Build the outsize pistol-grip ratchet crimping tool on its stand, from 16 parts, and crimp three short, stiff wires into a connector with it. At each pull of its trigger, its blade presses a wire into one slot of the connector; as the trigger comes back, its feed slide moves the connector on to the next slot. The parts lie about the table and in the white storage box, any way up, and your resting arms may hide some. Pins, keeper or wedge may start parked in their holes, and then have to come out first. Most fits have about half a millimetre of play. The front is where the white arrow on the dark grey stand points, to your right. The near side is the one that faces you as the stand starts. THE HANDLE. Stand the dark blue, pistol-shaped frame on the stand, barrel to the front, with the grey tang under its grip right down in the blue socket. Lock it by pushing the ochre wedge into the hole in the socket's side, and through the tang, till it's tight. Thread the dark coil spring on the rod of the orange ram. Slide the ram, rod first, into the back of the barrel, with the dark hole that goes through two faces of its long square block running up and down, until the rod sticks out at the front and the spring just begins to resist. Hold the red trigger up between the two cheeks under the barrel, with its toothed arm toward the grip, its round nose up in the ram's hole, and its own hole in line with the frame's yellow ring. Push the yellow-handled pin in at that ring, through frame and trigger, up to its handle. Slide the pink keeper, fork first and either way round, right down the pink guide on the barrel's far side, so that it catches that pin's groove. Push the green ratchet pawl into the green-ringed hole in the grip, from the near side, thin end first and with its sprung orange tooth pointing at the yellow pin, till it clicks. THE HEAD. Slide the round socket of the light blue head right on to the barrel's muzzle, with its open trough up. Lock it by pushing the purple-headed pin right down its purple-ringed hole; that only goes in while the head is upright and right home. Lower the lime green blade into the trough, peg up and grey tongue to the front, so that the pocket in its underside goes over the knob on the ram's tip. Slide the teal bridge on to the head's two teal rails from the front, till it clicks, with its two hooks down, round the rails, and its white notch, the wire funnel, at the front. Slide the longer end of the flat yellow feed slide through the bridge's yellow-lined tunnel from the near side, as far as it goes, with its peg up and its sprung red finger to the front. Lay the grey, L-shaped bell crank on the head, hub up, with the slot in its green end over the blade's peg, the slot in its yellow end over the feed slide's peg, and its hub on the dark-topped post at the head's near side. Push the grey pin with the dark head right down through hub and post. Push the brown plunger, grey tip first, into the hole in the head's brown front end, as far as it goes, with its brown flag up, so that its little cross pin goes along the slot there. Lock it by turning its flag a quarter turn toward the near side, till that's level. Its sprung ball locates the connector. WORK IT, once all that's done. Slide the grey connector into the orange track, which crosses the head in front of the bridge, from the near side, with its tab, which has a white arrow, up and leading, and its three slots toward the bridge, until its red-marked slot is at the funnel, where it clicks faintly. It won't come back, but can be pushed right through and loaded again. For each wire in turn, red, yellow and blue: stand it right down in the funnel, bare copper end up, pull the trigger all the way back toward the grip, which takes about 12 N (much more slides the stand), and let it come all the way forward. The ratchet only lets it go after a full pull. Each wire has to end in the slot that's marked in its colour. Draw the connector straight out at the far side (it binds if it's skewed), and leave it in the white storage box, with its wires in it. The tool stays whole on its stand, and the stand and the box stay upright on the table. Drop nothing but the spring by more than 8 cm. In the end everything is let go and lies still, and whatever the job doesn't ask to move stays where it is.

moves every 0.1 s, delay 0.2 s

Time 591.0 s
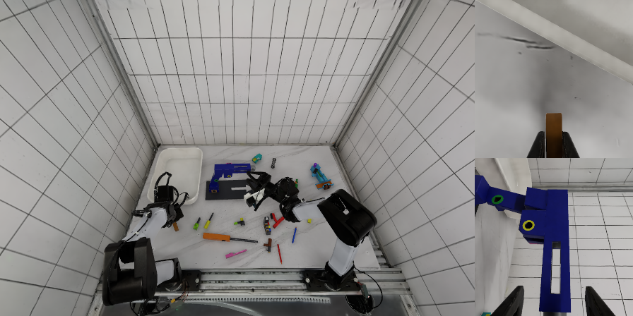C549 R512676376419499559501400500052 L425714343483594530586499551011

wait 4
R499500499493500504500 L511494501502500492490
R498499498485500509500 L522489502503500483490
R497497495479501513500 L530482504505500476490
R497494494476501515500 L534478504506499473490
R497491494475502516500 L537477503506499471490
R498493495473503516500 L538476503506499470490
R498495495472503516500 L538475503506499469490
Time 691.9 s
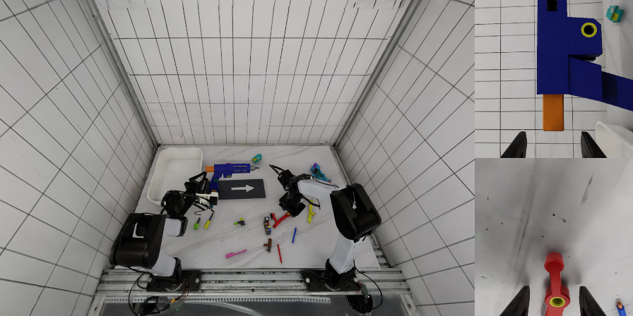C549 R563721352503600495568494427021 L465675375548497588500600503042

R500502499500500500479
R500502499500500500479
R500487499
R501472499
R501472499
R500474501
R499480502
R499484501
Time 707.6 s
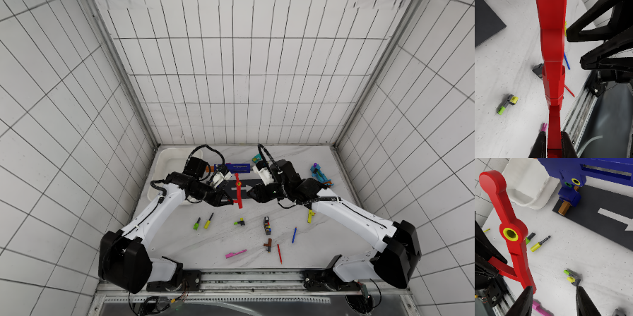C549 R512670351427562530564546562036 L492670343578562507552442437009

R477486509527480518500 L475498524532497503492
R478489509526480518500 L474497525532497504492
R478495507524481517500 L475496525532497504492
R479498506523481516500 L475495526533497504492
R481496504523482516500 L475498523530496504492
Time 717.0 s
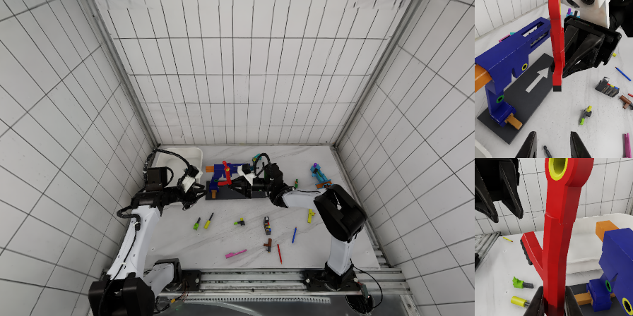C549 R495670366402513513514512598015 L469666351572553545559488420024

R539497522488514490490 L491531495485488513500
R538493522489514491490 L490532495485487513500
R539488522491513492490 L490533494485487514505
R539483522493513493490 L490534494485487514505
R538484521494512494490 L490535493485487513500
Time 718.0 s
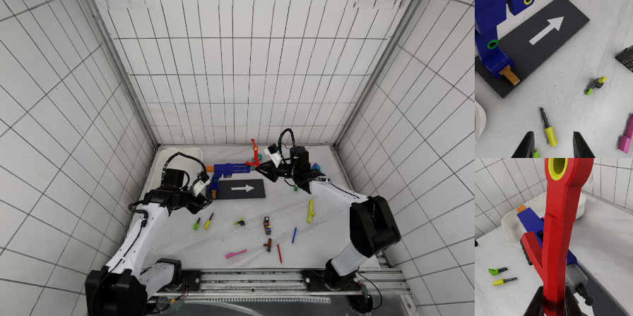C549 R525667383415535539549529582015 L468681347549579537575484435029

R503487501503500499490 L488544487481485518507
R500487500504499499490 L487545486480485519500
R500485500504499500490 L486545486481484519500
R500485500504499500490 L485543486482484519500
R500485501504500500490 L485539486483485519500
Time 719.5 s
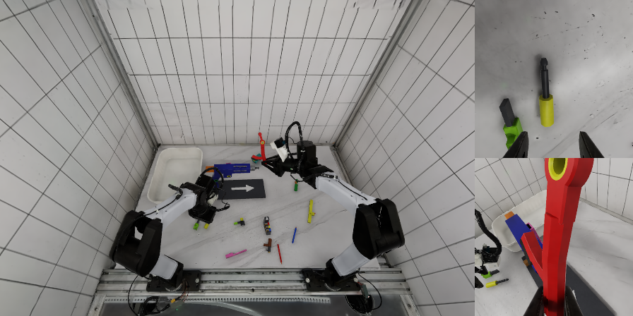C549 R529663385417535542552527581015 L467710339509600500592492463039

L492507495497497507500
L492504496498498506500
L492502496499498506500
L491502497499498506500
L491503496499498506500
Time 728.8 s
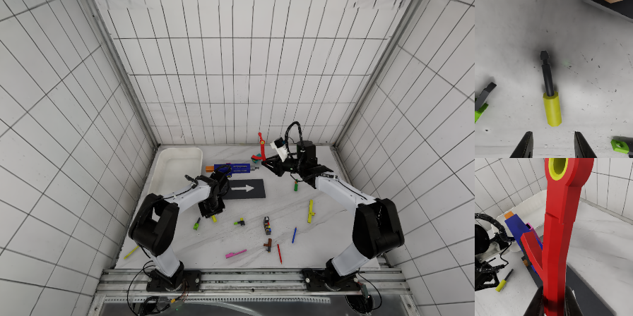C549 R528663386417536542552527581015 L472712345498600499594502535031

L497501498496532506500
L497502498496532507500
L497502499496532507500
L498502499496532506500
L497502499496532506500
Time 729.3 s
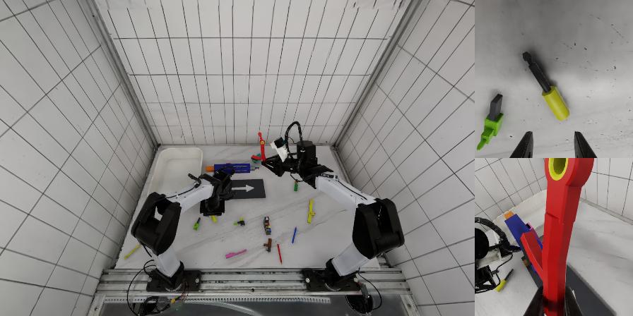C549 R528663386417536542552527581015 L472711344491600498600509495031

L497502499496531506500
L498501500497531506500
L498501500497531506500
L498501500496531506500
L498502501496530506500
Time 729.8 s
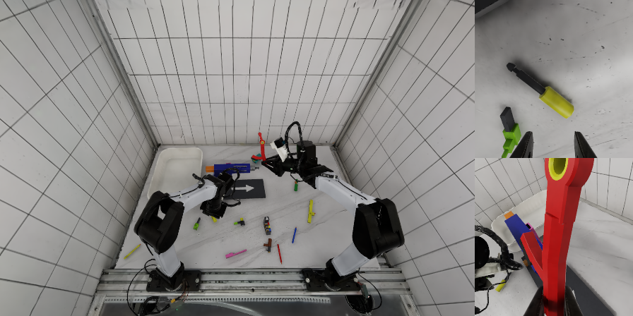C549 R528663386417536542552527581015 L472711344486599499592513464031

L498502501496530506500
L498502501496530506505
L499501501496530506505
L499502500496531506500
L499502500496531506500
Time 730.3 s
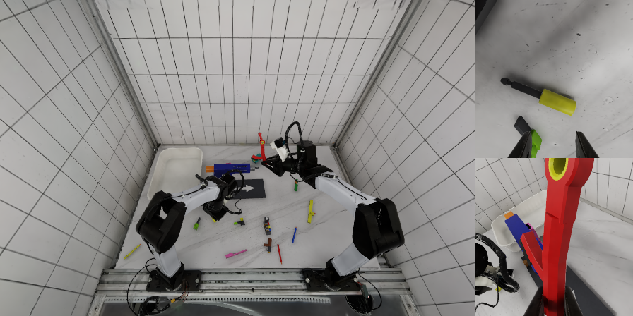C549 R528663386417536542552527581015 L472711345480598503574516434035

L499503500496531506500
L498503500497530506500
L498504500497530505500
L498504499497530505500
L499503499497530505500
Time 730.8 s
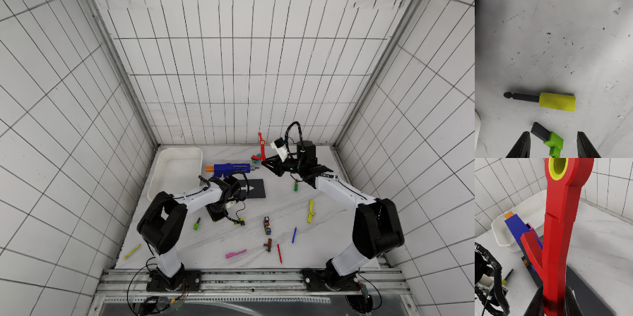C549 R528663386417536542552527581015 L473711345476597507545518412035

L500502500497531505500
L500501500498531504500
L500500500498530504505
L500499500498530504505
L501498501498530503500
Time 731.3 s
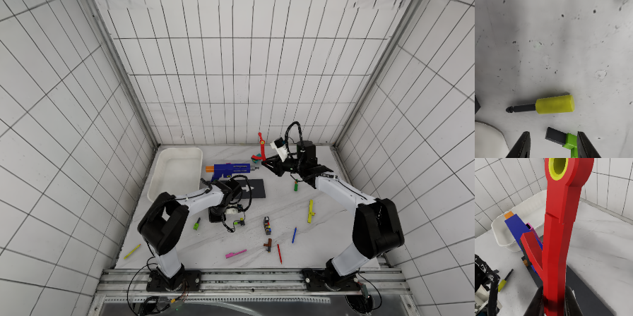C549 R528663386417536542552527581015 L472712344473596511511515402038

L501499501498531503500
L501499500498531504500
L502499500498531504500
L502499500498531504500
L501500500498530504500
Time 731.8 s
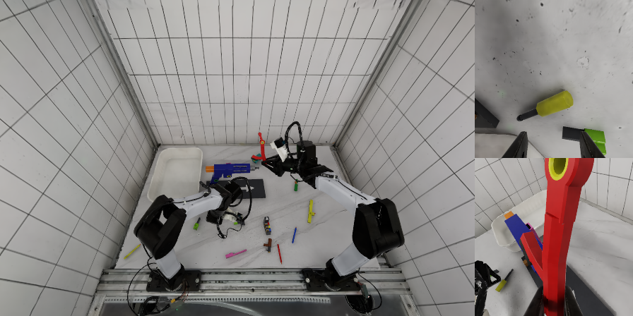C549 R528663386417536542552527581015 L473712345474595518476511404040

L501500500498530503500
L502500500498531503500
L502500501498531504500
L502499501499531504500
L502500500498531504500
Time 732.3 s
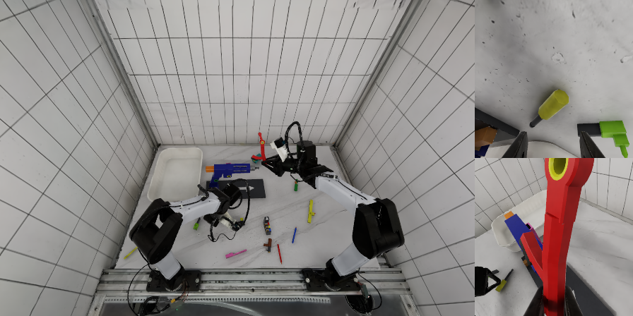C549 R528663386417536542552527581015 L473712345476594524444507417040

L502500500498531504500
L502500499498528503500
L500501498498525503500
L500501498498518501500
L501501499499511500500
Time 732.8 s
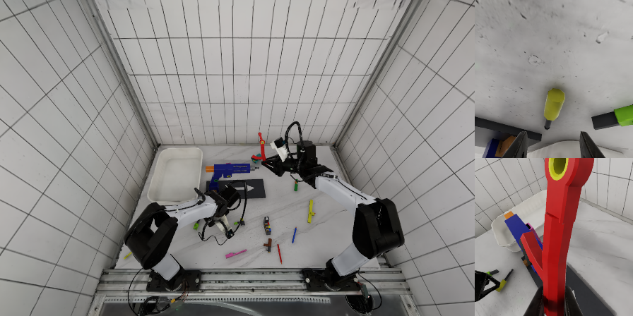C549 R528663386417536542552527581015 L473712344480594529420501440040

L502501499499507499500
L501501498499504499500
L500501497499503499500
L500501497
L500501497
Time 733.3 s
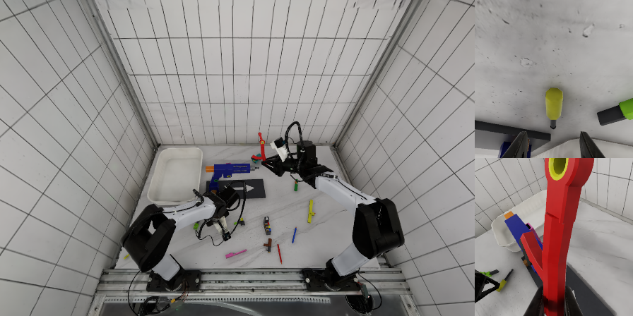C549 R528663386417536542552527581015 L473712345481593530415500447040

hold
hold
hold
hold
hold
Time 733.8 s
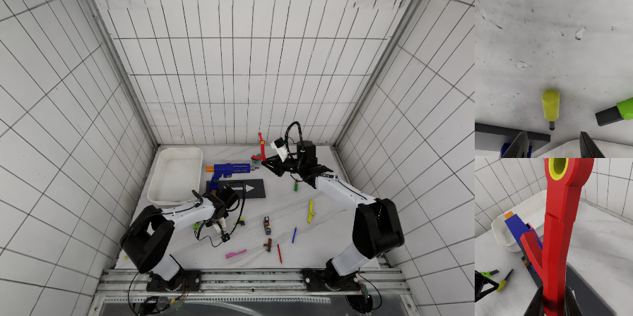C549 R528663386417536542552527581015 L473713344482594530414500449040

hold
L502511506501500498500
L503521512501501496500
L503519512501501496500
L501523508499501499500
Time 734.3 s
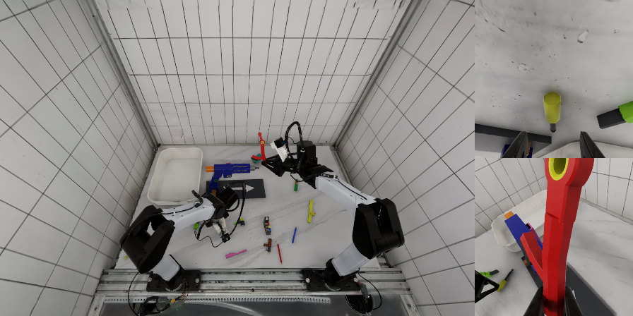C549 R528663386417536542552527581015 L473714344484594530414502449040

L500524503498501501500
L498522500497500502500
L498516500
L499508502
L500506502
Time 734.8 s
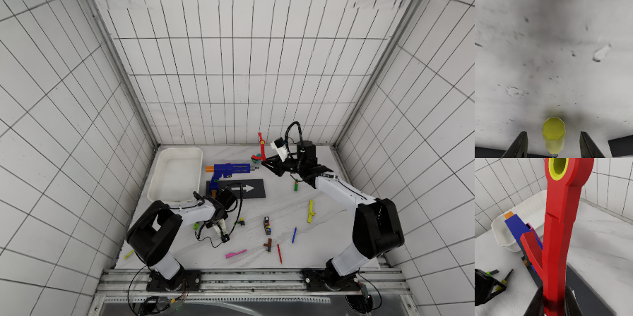C549 R528663386417536542552527581015 L473721346485594529414502449040

L499506500
L499506500499500501460
L498506500499500501460
L498505499499500501484
L498505499499500501486
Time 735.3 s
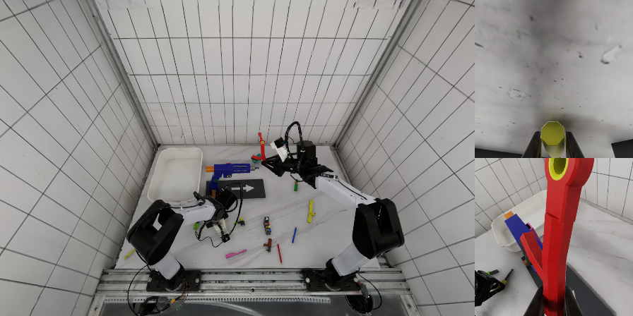C549 R528663386417536542552527581015 L473721346485594530414502449015

L498505499499500501486
L498505499499500501486
L498490499
L498474499
L499475500
L501477501
L501483501
L500487500
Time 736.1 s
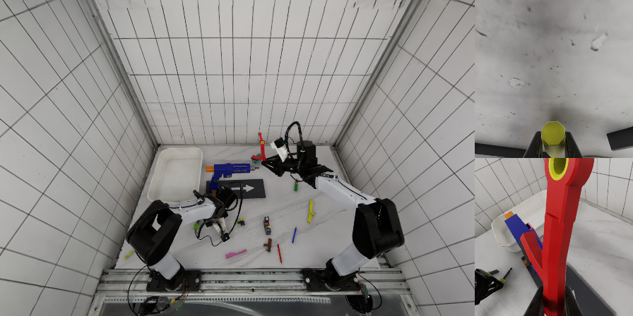C549 R528663386417536542552527581015 L473718346484595528414500449015

L501487502
L503487503
L503488504
L502493503
L501497501
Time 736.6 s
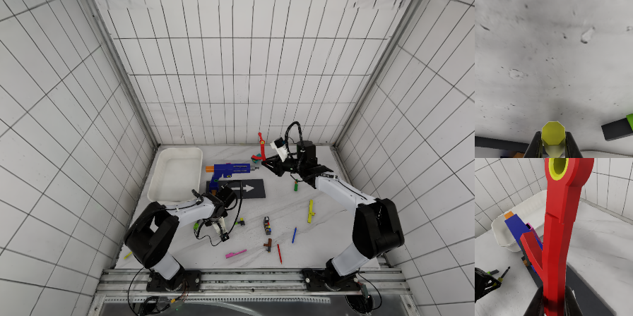C549 R528663386417536542552527581015 L473716346484594529414501449015

hold
hold
hold
hold
L507496503502501492490
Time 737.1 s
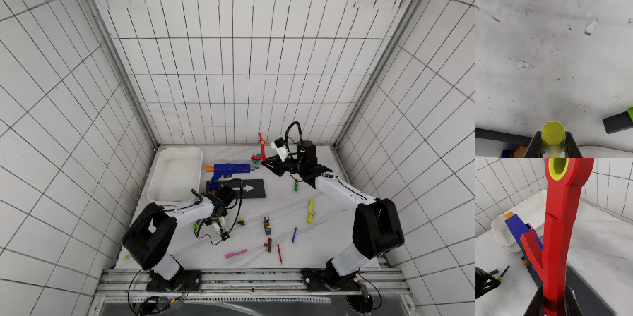C549 R528663386417536542552527581015 L473715346485595529414501449015

L514492505504503483490
L516488507506502477490
L516488506507502474490
L517490505506502473490
L519490505506502472490
L520488506507503471490
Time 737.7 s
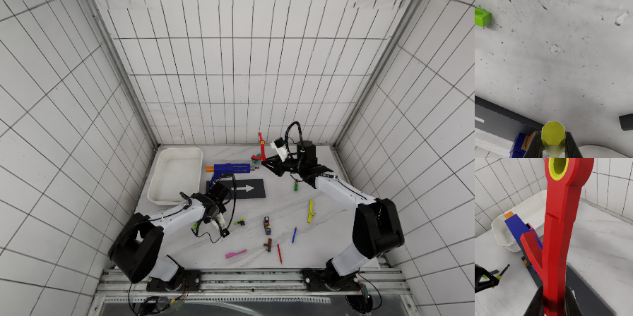C549 R528663386417536542552527581015 L476709348507593535418526450015

L521486506507504470490
L521484507507505471490
L522482507508506471490
L522481507509508471490
L521480507510509471490
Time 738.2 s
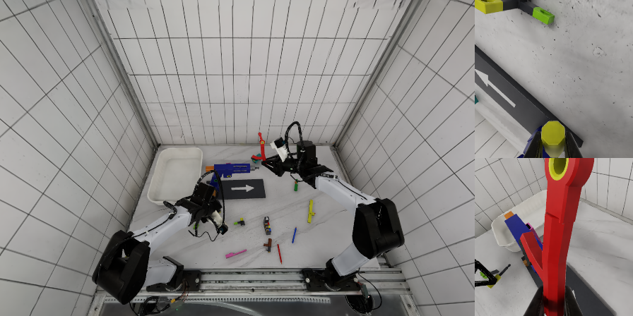C549 R528663386417536542552527581015 L480704350537583542431555452015

L521478507512511472490
L521475507513512473490
L521474507516513474490
L519472507518514475490
L518473506521515477490
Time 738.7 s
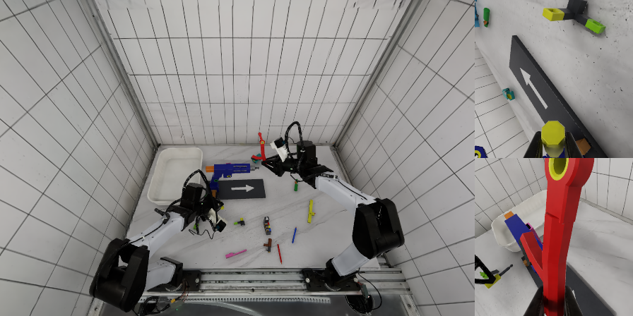C549 R528663386417536542552527581015 L484697353565560546450580465015

L517473506522515479490
L516475505522514480490
L514474504521513480490
L512474503517510479490
L511475502513508478490
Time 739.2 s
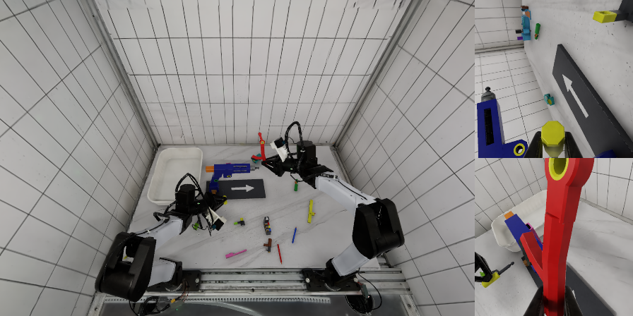C549 R528663386417536542552527581015 L488692355581536546466593487015

L509476500511507479490
L508477499510507480490
L507481497508506482490
L507486496506506484490
L504489499504505488490
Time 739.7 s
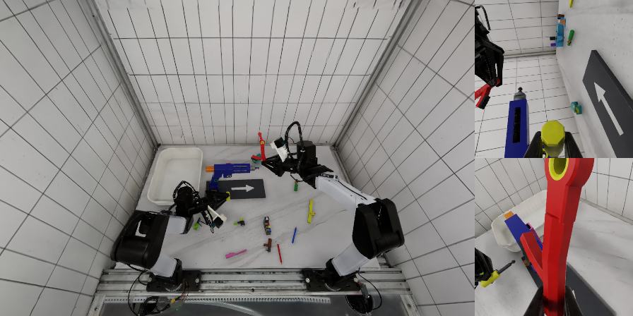C549 R528663386417536542552527581015 L491687358590513543487599497015

L502490503504503492490
L500490506504502494490
L499491509504501496490
L499496509502500497490
L499498507501500497490
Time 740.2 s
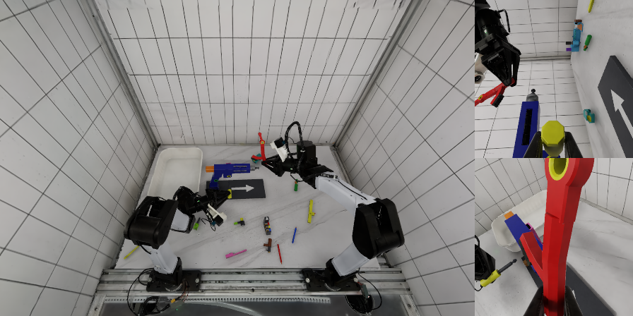C549 R528663386417536542552527581015 L492685360592503540496600501015

L499500508
L499501507
L499500504
hold
hold
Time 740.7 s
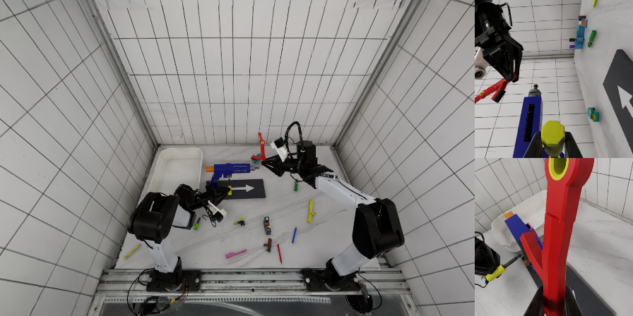C549 R528663386417536542552527581015 L492685363592502540497600502015

hold
hold
hold
hold
hold
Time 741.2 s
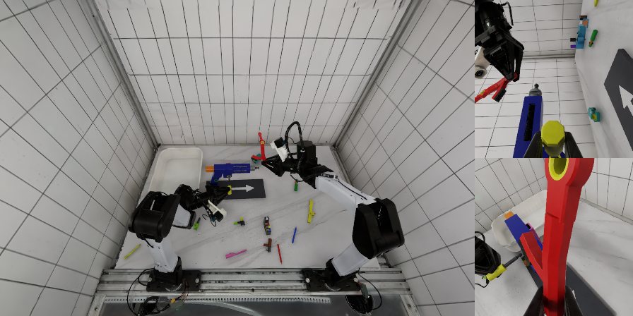C549 R528663386417536542552527581015 L492685363592501540498600502015

hold
L500502499
L500503499
L500503499
L500502499
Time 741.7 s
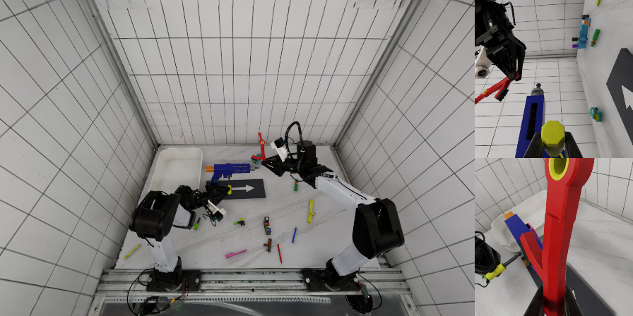C549 R528663386417536542552527581015 L492684363592500540499600502015

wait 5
L499500502499501500490
L499500504
L499499507
L500497509
L500497509
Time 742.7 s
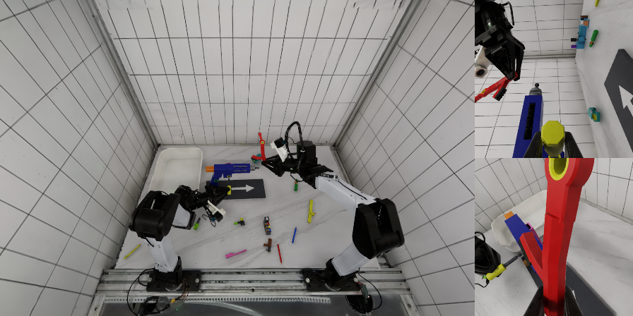C549 R528663386417536542552527581015 L491685363592501539499600501015

L500497506
L500499504
L501499504
L501498504
L501498504
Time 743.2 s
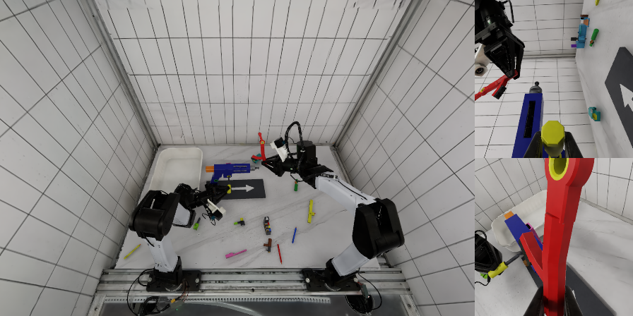C549 R528663386417536542552527581015 L491684364592501539499600501015

L500499503
L500500502
hold
hold
hold
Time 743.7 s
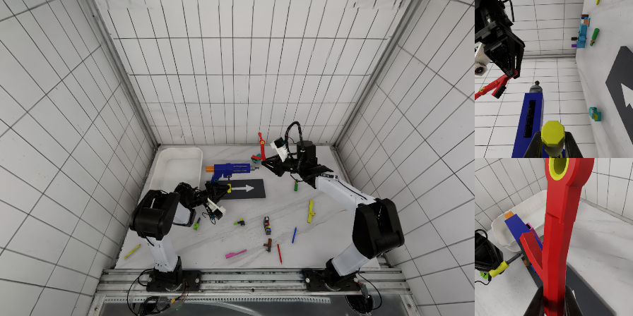C549 R528663386417536542552527581015 L491684365592501539499600501015

hold
L500499502
L500499503
L500500503
hold
L501500501
L502500501
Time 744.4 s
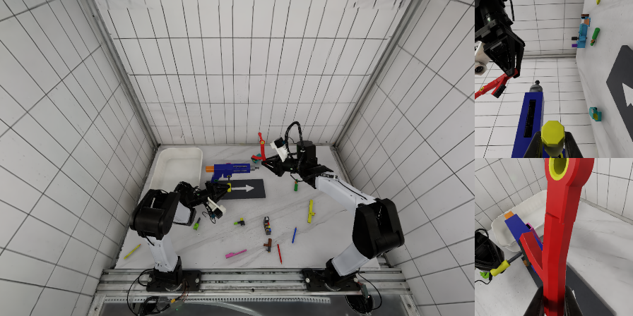C549 R528663386417536542552527581015 L491684366592501539499600501015

L501499501
L500499501
L499500500
hold
L500500502
L500500504
L500500504
L500499503
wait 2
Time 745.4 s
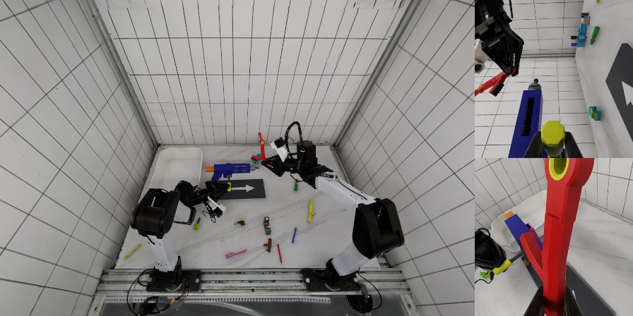C549 R528663386417536542552527581015 L491684367592501539499600500015

hold
R496506488509500498490
R492512477517501495490
R489521469522501493490
R487517472526501494490
R491508484527502496490
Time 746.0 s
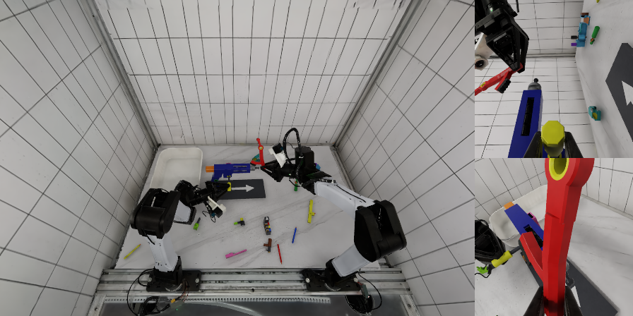C549 R526671378418537543552520583015 L491684367592501539499600500015

R492512492526502496490
R492516497525502496490
R490522498525501496490
R492520501519502496490
R494525505516502496490
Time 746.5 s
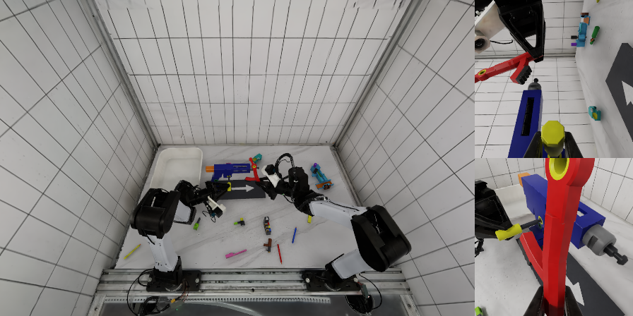C549 R521682370418531549550496587015 L491684367592501539499600500015

R494523509517502497490
R493532509516501496490
R496524505512501497490
R497522507510501497490
R497519509509501497490
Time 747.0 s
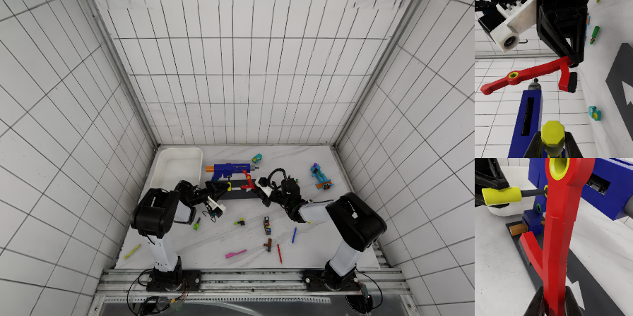C549 R518698371420531551548482586015 L491684367592501539499600500015

R496528510506501496490
R496529509504501496490
R493516515506501498490
R492504518507501500490
R491499519506501500490
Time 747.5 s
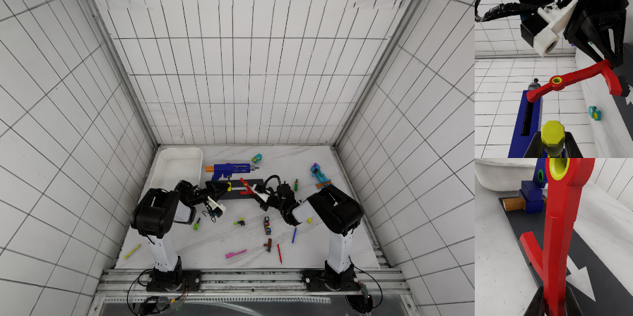C549 R517710374421533552547477585015 L491684367592501539499600500015

R493499516505501500490
R495502513503501500490
R497505510
R498506510
R498505510
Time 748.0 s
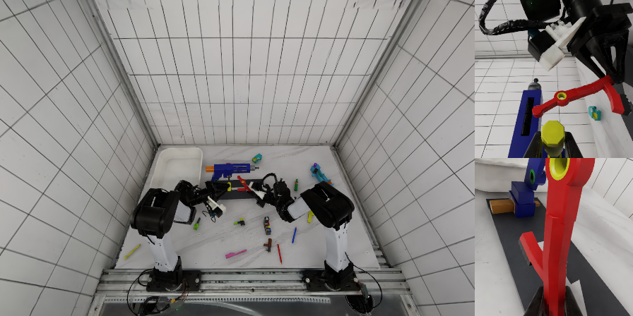C549 R514710379421531553547474584015 L491684367592501539499600500015

R498505511502502499490
R500504508
R501503506
R502502505
R502502504
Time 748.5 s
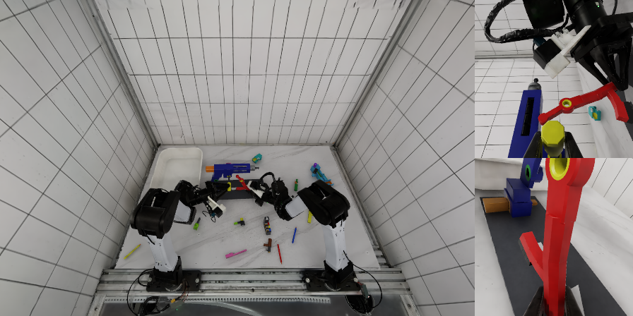C549 R513711381421530553547473584015 L491684367592501539499600500015

R502502504
R502502504
R501502504
R501501503
hold
hold
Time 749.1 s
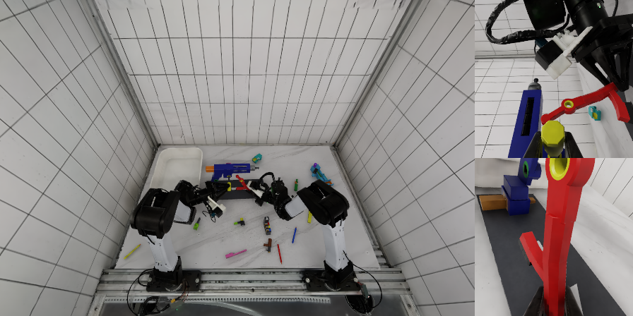C549 R513712382422531554547472584015 L491684367592501539499600500015

hold
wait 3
R498501503
R497501507
R495501510500500499490
R496502510
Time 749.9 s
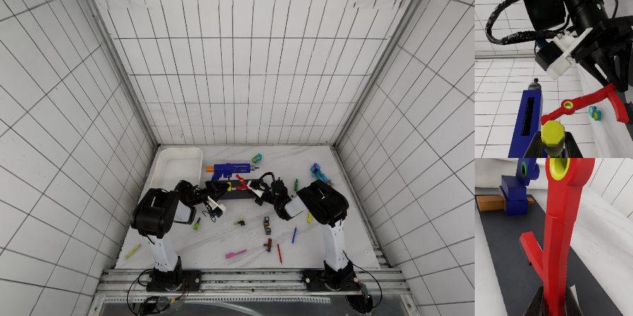C549 R512712383422530555548471583015 L491684367592501539499600500015

R497504507
R498505506
R498504506
R498504507499500499490
R499504506
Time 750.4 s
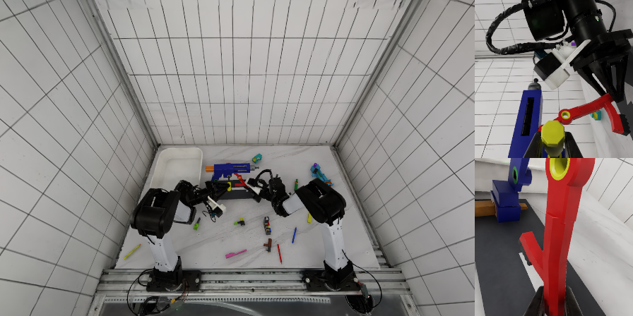C549 R510711387422529555547470583015 L491684367592501539499600500015

R500504503
R501504501
R502504500
R502504500
R502504500
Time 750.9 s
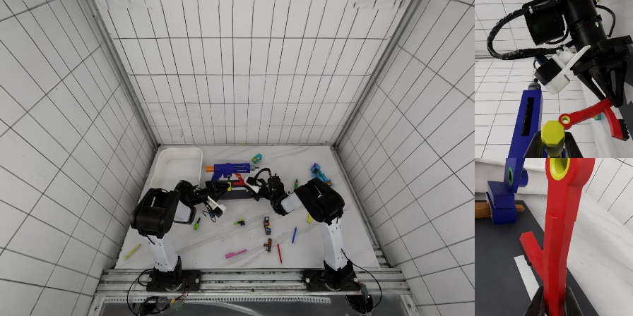C549 R509711388422529555547469583015 L491684367592501539499600500015

R502504500
R502503500
R501502501
hold
hold
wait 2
